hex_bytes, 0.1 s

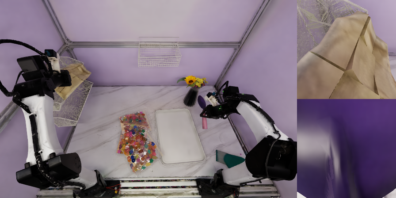R 329 626 392, -43 86 26, 90 41 15, 21. L -398 390 464, -18 49 85, 98 9 16, 9. Camera 795, 0 77 64, 100 -1 0

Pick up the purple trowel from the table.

8057E580381C813806FFF8328167E67FB83A810FFF
